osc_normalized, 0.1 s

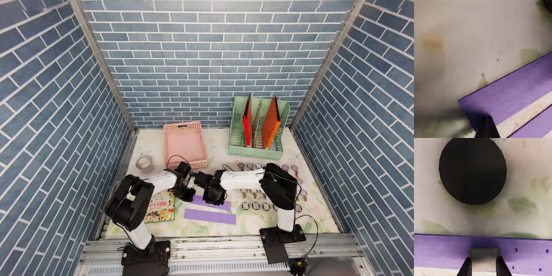R 184 -4 18, 1 8 -100, -30 -95 -8, 24. L 212 105 15, -11 -35 -93, -56 -75 35, 0. Camera -139 68 891, 66 -8 -75, -11 -99 1

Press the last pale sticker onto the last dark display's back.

[0.012, 0.012, 0.019, -0.015, 0.002, -0.001, 0.59, 0.000, 0.000, 0.000, 0.000, 0.000, 0.000, 1.00]
